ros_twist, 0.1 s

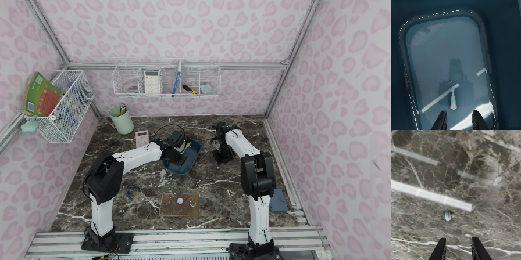R 385 -174 54, -5 3 -100, 39 -92 -5, 29. L 385 42 56, 33 -22 -92, -50 -86 3, 29. Camera -91 -70 877, 64 5 -76, 7 -100 0

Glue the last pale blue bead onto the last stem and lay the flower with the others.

right_twist: {linear: {x: 0.002, y: -0.002, z: -0.010}, angular: {x: 0.08, y: -0.07, z: 1.11}}
right_gripper: {position: 0.029}
left_twist: {linear: {x: -0.005, y: -0.003, z: -0.004}, angular: {x: 0.00, y: 0.00, z: 0.00}}
left_gripper: {position: 0.029}
